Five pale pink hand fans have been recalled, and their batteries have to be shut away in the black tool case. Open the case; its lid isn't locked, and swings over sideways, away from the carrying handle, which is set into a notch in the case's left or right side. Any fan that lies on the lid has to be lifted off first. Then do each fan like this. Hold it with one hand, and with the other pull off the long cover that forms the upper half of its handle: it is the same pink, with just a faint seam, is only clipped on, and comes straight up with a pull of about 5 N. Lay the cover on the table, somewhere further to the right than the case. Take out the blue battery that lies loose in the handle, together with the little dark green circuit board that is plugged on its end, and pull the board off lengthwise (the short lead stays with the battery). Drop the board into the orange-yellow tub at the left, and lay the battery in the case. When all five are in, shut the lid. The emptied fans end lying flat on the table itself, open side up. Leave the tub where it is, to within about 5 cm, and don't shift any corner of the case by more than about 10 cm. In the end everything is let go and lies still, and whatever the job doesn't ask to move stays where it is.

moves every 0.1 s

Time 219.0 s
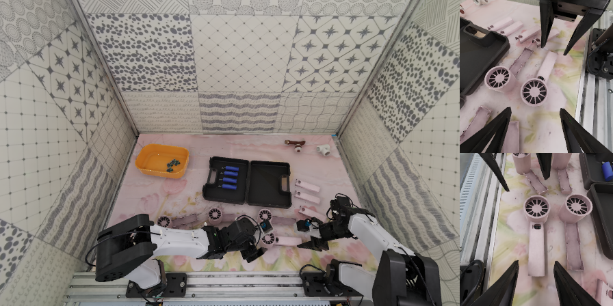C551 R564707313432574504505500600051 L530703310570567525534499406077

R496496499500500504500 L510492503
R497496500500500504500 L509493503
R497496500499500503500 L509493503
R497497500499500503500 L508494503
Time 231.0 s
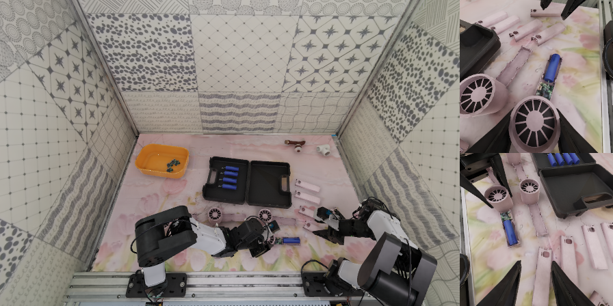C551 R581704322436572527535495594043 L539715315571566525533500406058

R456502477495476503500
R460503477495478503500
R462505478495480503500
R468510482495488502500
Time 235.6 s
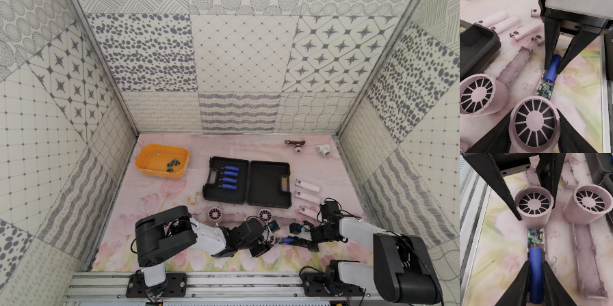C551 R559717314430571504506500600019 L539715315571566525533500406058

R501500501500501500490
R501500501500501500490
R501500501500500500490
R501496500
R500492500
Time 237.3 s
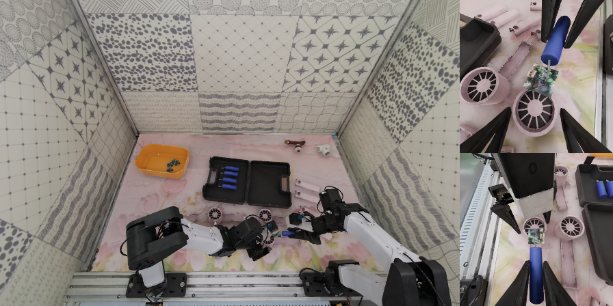C551 R554700316429571501504502600019 L535711313569569524533500406077

R485489521503504503490 L497448499502500494500
R484488522503503503490 L488464508502503495500
R481488523503503503490 L478480515501506495500
R477486525504502503490 L470485522501509494500
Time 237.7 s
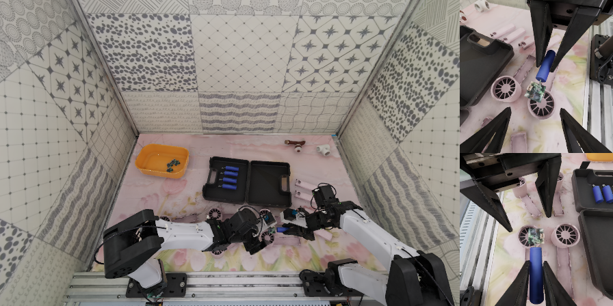C551 R550700319428569502505503600019 L531701317571566524533499406077

R477486525504503503490 L468485521502512492500
R477486527504503503490 L472481517503515490500
R477487528504503503490 L474479514503517489500
R477488527505503503490 L475479513504518488500
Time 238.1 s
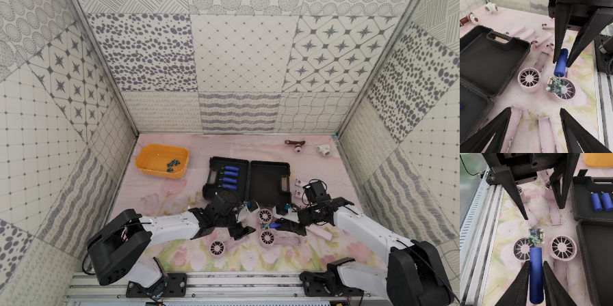C551 R543698323426568500505505600019 L519699328576562520528496404077

R477487528506503503490 L474479512504519488500
R477486528506503503490 L474480510504520489500
R476485529506503503490 L474479509504520489500
R476485529506503503490 L476476511505520488472
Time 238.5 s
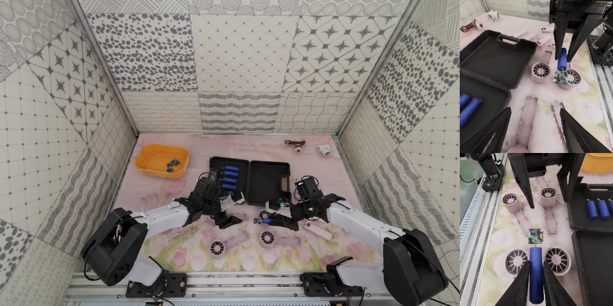C551 R537697327425566501506505600019 L508697336581557512518495402071

R476485528506503503490 L477476513505520487472
R475485528506503503490 L476480512505520488485
R475485528506503503490 L474481510504520488500
R474485528506503504490 L474481509504520488500
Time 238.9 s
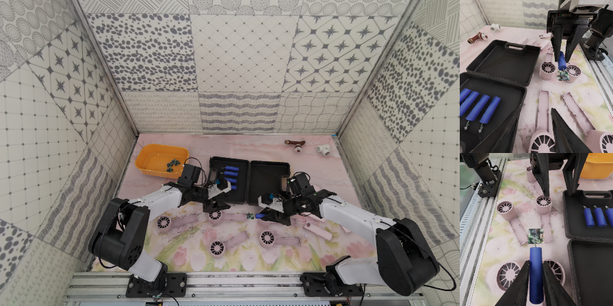C551 R530696331424565501506506600019 L499693345586550503506496400051

R475485528506503504490 L473480509503519488500
R474485528506503504490 L484484500502516490500
R474484528506503504490 L494487489501512491500
R473483528507503504490 L501489482500509493500
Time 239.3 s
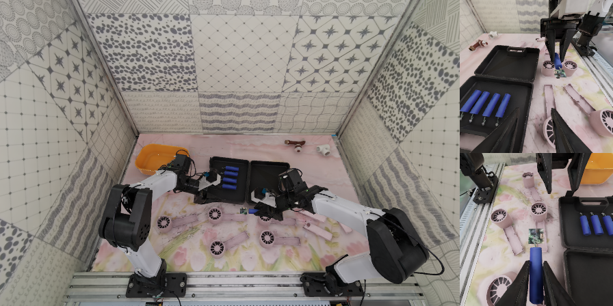C551 R524696336423564501507506600019 L492691350588546495495498400051

R473483528507503504490 L504489486500506493500
R480485523507503504490 L504490491501504494500
R481485522506502504490 L504490494501503494500
R482486521506502503490 L503492495501502496500
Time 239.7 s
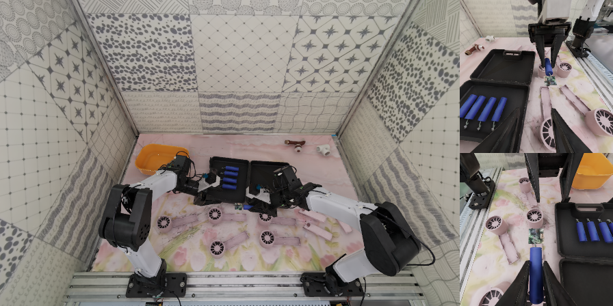C551 R519695339422563502508506600019 L492690348590543492492498400051

R480485522506502503490 L502493496501501497500
R484486519507502503490 L502496497
R486486518507502503490 L501497498
R487487517506502503490 L500498498
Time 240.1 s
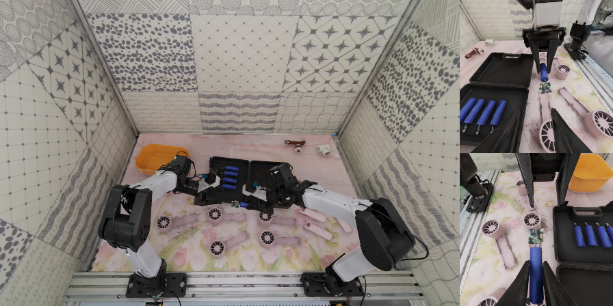C551 R516694341422563503508506599019 L493688347591541491491499400051

R485486518506502503490
R484486518506501504490
R484486518507501504490
R486486517507501503490
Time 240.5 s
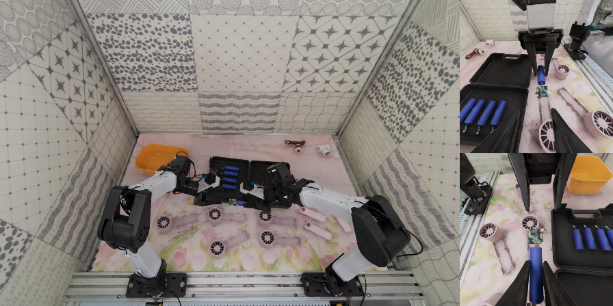C551 R514694343422562503508506599018 L493688346591541491491499400051

R488486515506501503490
R490486514506502503490
R492488513506502503490
R493489512506501503490
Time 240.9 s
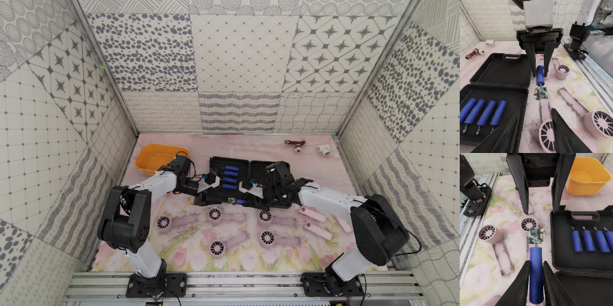C551 R513693343421562504509505599018 L493688346591541491491499400051

R493489512506501503490
R493490510505501502490
R495492508504501502490
R497496504
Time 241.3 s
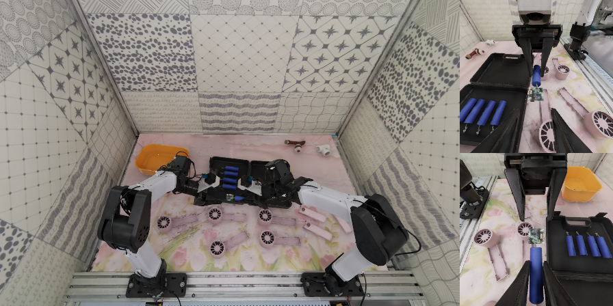C551 R511690346420560507509501600018 L493688347591541491491499400051

hold
hold
hold
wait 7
L507501500
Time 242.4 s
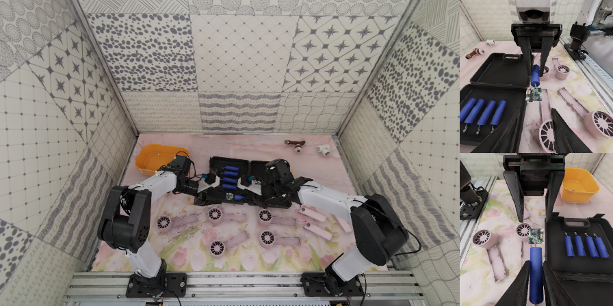C551 R511690346420559508510500600018 L493688347591541492491499400051

L513502500
L517502500
L515500501
L512500503
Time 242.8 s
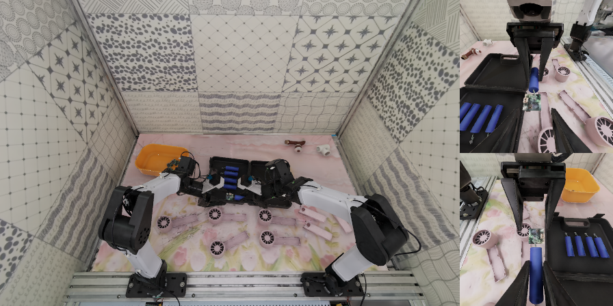C551 R511690346420559508510500600018 L497689346591541491491498400051

L510500503
L511500502
L511500501
L511500501
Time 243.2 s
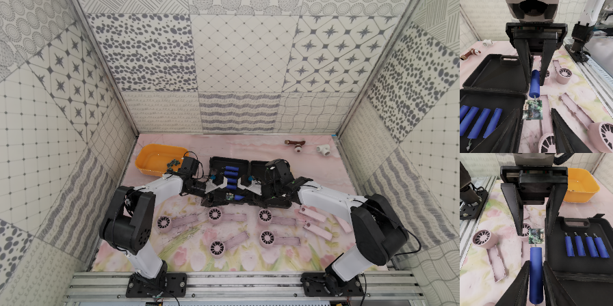C551 R511690346420559508510500600018 L500689346591542491491498400051

L510500501
L507500502
L504499502
L502499502
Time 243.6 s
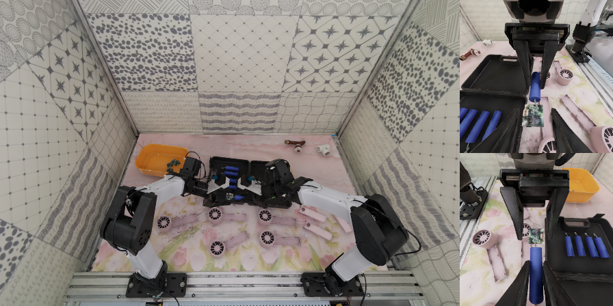C551 R511690346420559508510500600018 L501690346591542491492498400051

L502499501
L502500501501501500461
L502500501501501500461
L502499501501501500480
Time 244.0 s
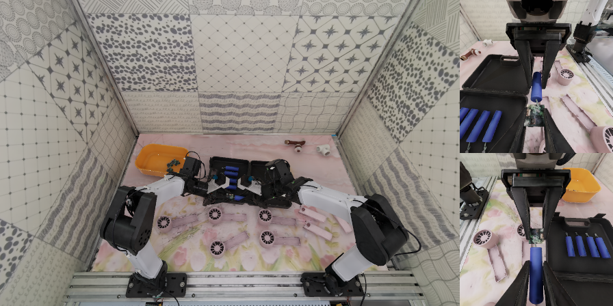C551 R511690346420559507509501600018 L501690346590542492492498400027

L502499500500501500486
L502499500500501500486
L502499500500501500486
L502499500
L502499500
L502499501
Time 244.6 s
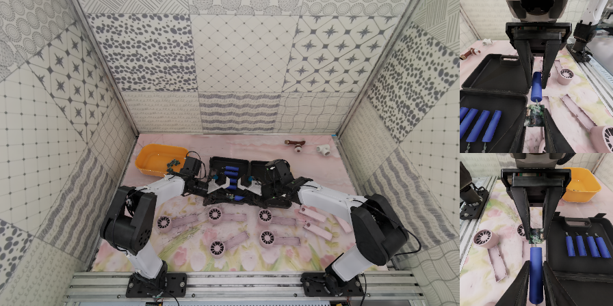C551 R511690346420559507509501600018 L501690346590543492492498400027

L502499501
L502499501
L501499500
hold
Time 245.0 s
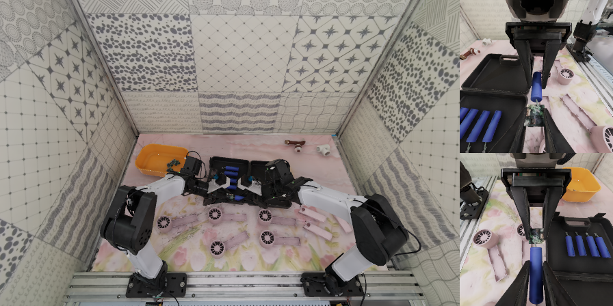C551 R511690346420559507510501600018 L502690346590543491491498400027

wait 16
R503502500500500498490 L499498500
R506505499499501497490 L497498500
R508507498498501496490 L493497501
R510509497497502495490 L489496501
R512510497497502494490 L484496501
R514511497496502494490 L480496500
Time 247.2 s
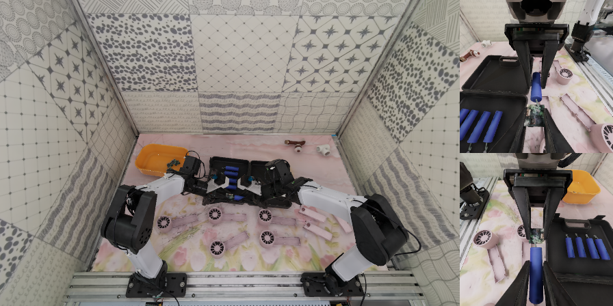C551 R510690346419558507508500600018 L501689346590542490489499401027

R516512495496502494490 L474496501
R519513495495503493490 L468497502
R518516499494504491490 L460500511498495503490
R517519502492504489490 L453503520497491506490
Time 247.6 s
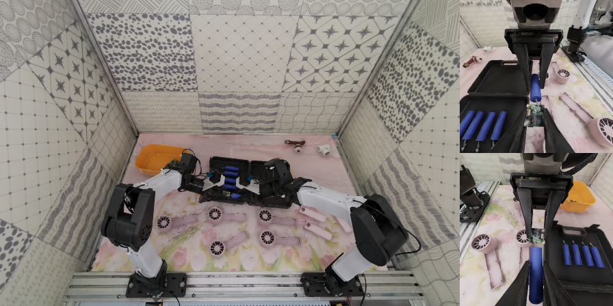C551 R507686347416554509507495600018 L498685347592538488486503401027

R515521506491505487490 L447507528496487509490
R514527508489505486490 L441512532494484512490
R514530507488505485490 L438516534492482514490
R501517510492502490490 L451517525492487515490
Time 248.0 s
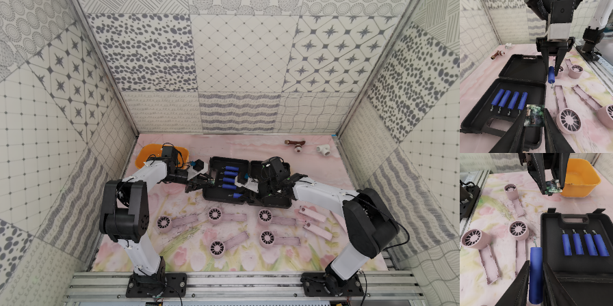C551 R510694351424564508512502599018 L482683361592539503502504400027

R492499518498501495490 L461520518491491515490
R487491519501500497490 L459521517490490516490
R486493517 L455521519490489516490
R486496515499500497490 L455520519490489516490
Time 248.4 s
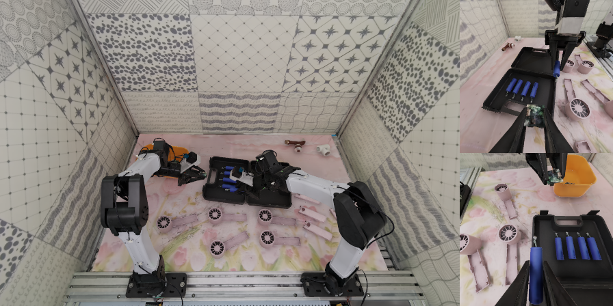C551 R506693358426566510514501599018 L473683370589544510510503401027

R486499515498500496490 L456520519490489515490
R487500515498500496490 L456521518490489515490
R487503514499500497490 L456521518489489515490
R488507513499501497490 L455521518489489515490
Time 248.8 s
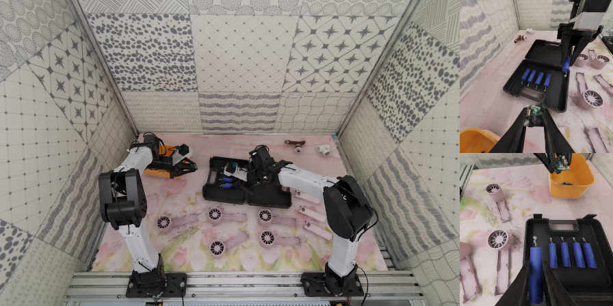C551 R501695363428568510514500599018 L463683380585549518519504402027

R490511511498501497490 L455520518488489514490
R490513510498501497490 L455521517487488514490
R492515508 L454521517487487513490
R493516507499501498490 L455521516486487513490
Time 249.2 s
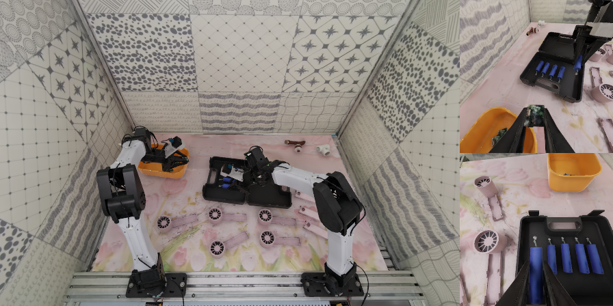C551 R499701366431571510515501599018 L453683390580554526527505404027

R495516505 L454522516486487513490
R495516505 L454522517486487513490
R496517504 L454528515486486513490
R498520501 L454532514486486512490
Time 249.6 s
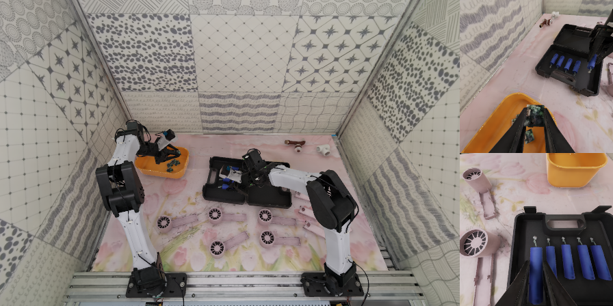C551 R498707367431571511515500599018 L443684399574559532536506407027

R499517499 L464531504486488511490
R499516498 L468535502486489510490
R499513499 L471536500487490510490
R499513499 L471537502488490510490
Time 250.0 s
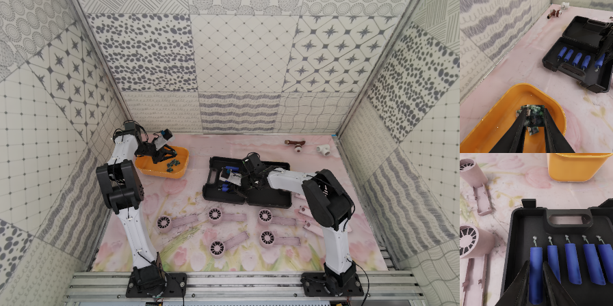C551 R498711367431571511516500599018 L438689402571562533541502409027

R499511498 L472533501490490510490
R499509498 L474531499491491509490
R500507498 L477529498492493509490
R500507498 L478532495491494508490
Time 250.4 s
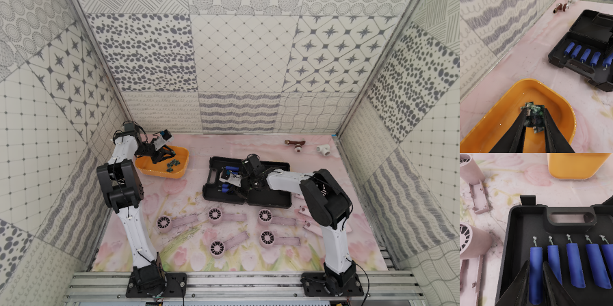C551 R498713368431571511516499599018 L435692405568564536544504410027

R500508497 L479534494490494507490
R500508497 L479535493489494507490
R500507497 L479534492489494507490
R500507497 L479533492490494507490
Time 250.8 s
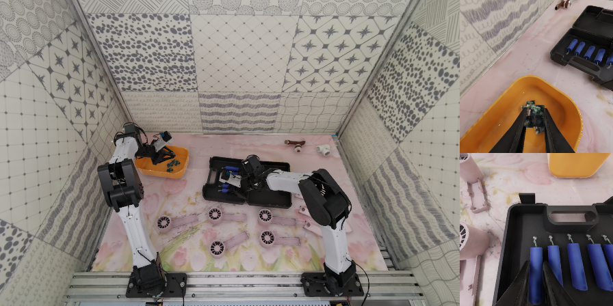C551 R498715368431571512516499599018 L434695406568564536545503411027

R501506496 L480530492490494507490
R501506496 L481528491490494507490
R501505496 L482527489489494507490
R500504497 L483527489489494507490
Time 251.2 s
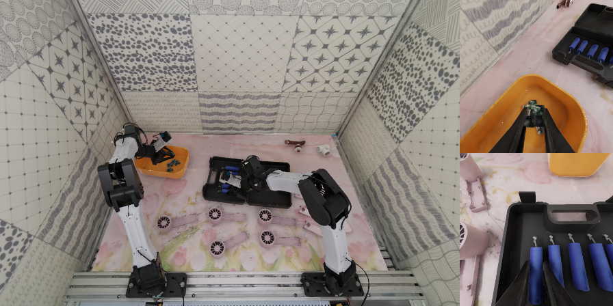C551 R498715368431571512516499599018 L433696407567564537545504411027

R500504497 L483527488489495507490
R500504497498500499514 L483526488489495507524
R500503497498500499512 L485523489490495506524
R500502497499499499509 L489517491492496505518
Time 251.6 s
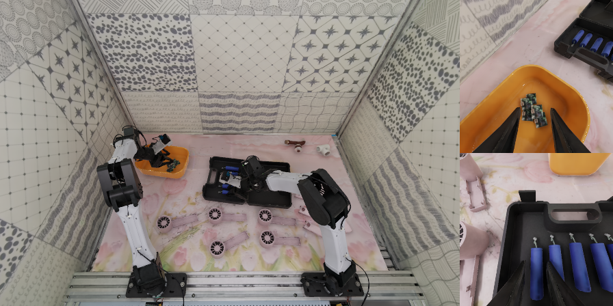C551 R498716368431571511516500599029 L430701405564568535548500412049

R500502498 L494510494495498504500
R501501498 L498504498498499503500
hold
hold
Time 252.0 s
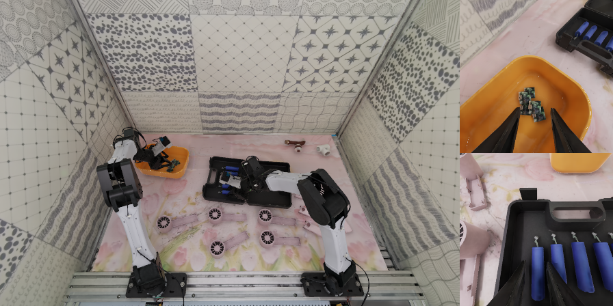C551 R498716367431572510516501599029 L429703403561572534550498413049

L501498501
L501497501
R499498501 L501497501
R499498501 L501497501
R499498502 L501497501
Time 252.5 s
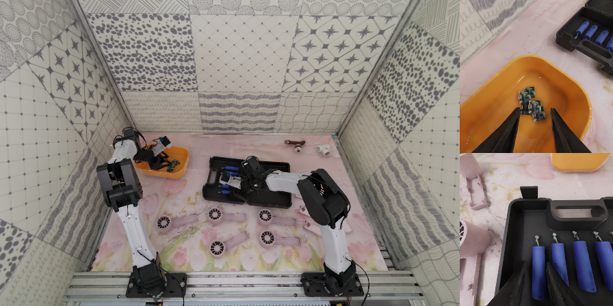C551 R498717367432572510515501599029 L429703403561572534550498413049

R499498502 L501498501
R499498501 L501497501
R499498501 L500497501
L500497501
L500497501
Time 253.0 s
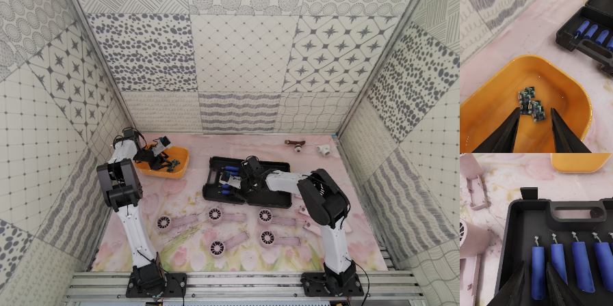C551 R498716367431572510515501599029 L429703403561572534550498413049

L501497501
L501497501
L501497500
L500497500
L500497500
L501497500
L501497500
L501497500
L500498500
L500498500
L500498500
L500498500
L500498500
L500498500
R500487500 L500488500
R500475500 L500478500
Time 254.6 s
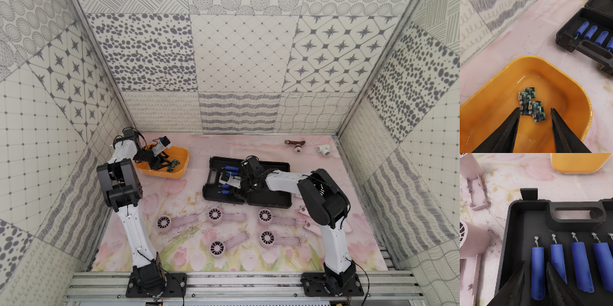C551 R498716367432572510515501599029 L429703403561572534550498413049

R500461500 L508472497500502500500
R500449499 L516468494501503501500
R501448499 L519473492500503501500
R514457495501502503500 L528477488500505501485
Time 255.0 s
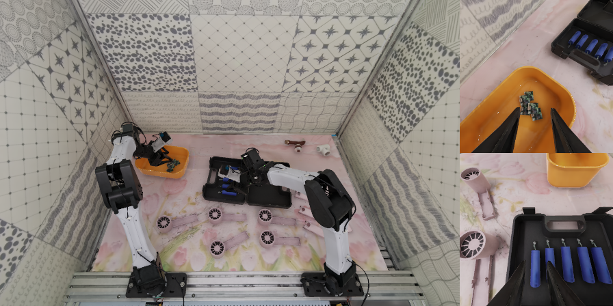C551 R497704368431571511515500599029 L432694402561571534548501412046

R529471489501503504500 L533483484498505501485
R541483485500504505500 L537489481496505502491
R546487489501505506500 L538492482497505502500
R544486493503505508500 L538496482497505503500
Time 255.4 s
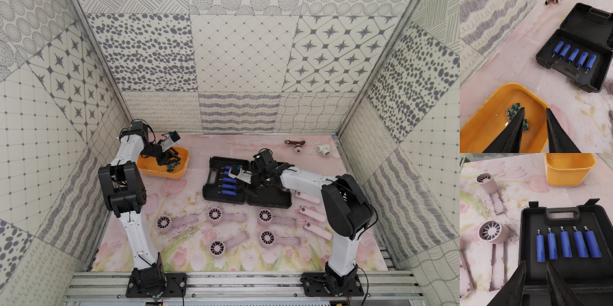C551 R509700364429569512519503598029 L445688396564571528541499409035

R540485493505504509500 L536501483498504504500
R539486492506503510500 L535503485499504505500
R538487492506502510500 L534504486499503505500
R539488492506502510500 L534503488500503505500
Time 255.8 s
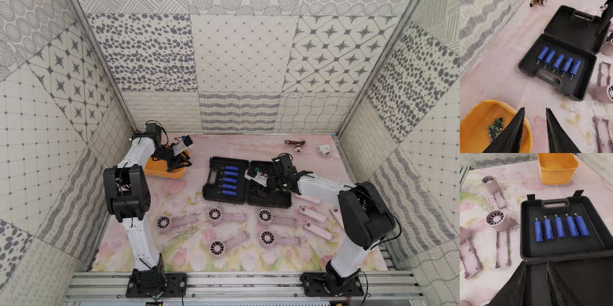C551 R522699361425563517524502597029 L458688389566572522534498406035

R539489491506502509500 L533503489500503505500
R539490490506502509500 L534504489501503505500
R538491489506502509500 L534504489501503506500
R538492488505502509500 L534504488501502506500
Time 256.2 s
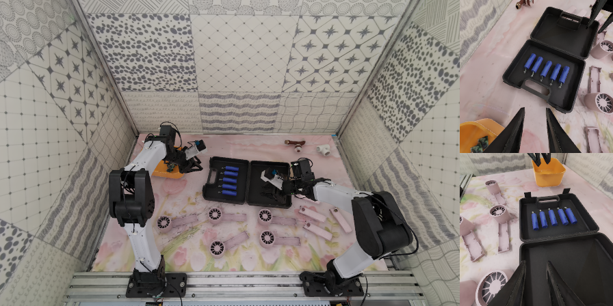C551 R535698359421557523529502596029 L471688383565574517528498404035

R538492487505502509500 L534503489501502505500
R538492486505501509500 L533503490501502505500
R538493485505501509500 L533504491501502505500
R538495484505501509500 L534504490501502505500
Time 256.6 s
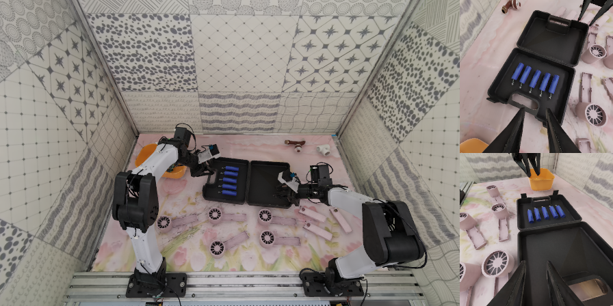C551 R549696358418549530534500594029 L484688377565575513522498402035

R537498481504500509500 L534504489501502505500
R536499479503500508500 L534503489501502505500
R535500478502500509500 L534503490502502505500
R534503477502500509500 L535503490502502505500
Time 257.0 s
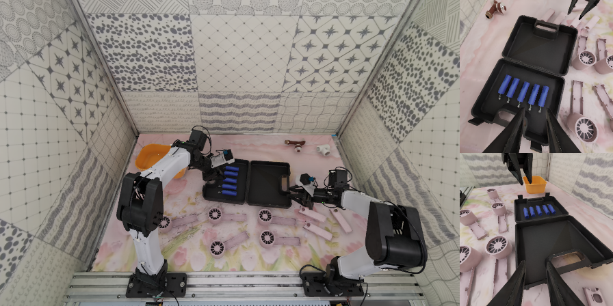C551 R563696356416542536538498592029 L496688371564576508515498401035

R534506476501500509500 L535504490501502505500
R532511476500499510500 L535503491502501505500
R532512477500500510500 L535503492502501504500
R518505482501499508500 L536503494502501504500
